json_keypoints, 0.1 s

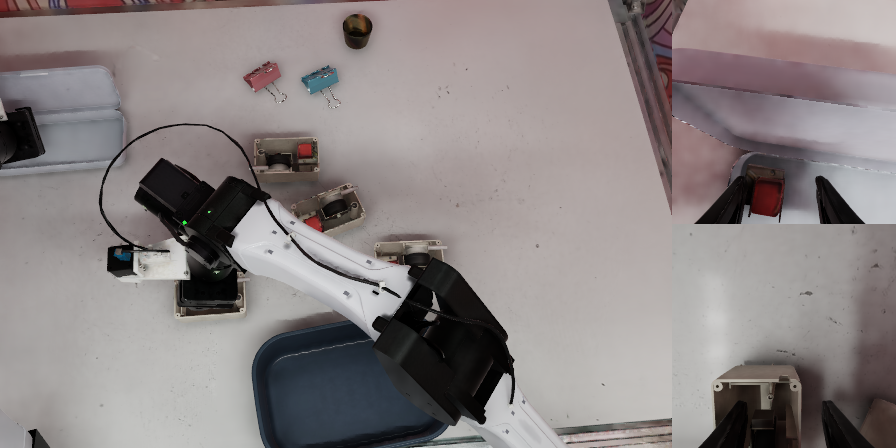R 264 148 43, -4 32 -95, 100 10 0, 53. L 494 438 30, 63 16 -76, 25 -97 0, 48. Camera 10 -15 878, 38 -2 -93, 1 -100 2
{"right": {"points": [268.0, 109.5, 156.5, 227.4, 145.0, 43.3, 299.8, 152.0, 43.0]}, "left": {"points": [417.8, 418.4, 121.0, 502.1, 405.1, 30.2, 484.9, 470.6, 29.9]}}

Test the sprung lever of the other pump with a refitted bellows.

{"right": {"points": [267.9, 109.5, 156.5, 227.1, 145.0, 43.4, 299.5, 152.1, 42.9]}, "left": {"points": [417.8, 418.4, 121.1, 501.7, 406.7, 30.2, 485.3, 469.0, 29.9]}}
